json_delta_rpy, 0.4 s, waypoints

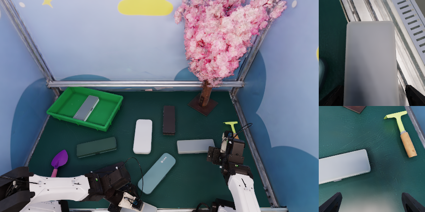R 253 -357 101, 65 -14 -75, -20 -98 0, 92. L 46 45 19, -21 -53 -82, -93 36 1, 92. Camera -132 -54 891, 65 -2 -76, -1 -100 2

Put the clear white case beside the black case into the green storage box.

{"right": {"position": {"x": -0.1, "y": 0.1, "z": -0.2}, "rotation": {"roll": 0.0, "pitch": 0.1, "yaw": 0.1}}, "left": {"position": {"x": 1.0, "y": -2.3, "z": -5.6}, "rotation": {"roll": -1.0, "pitch": -0.3, "yaw": 0.0}}}
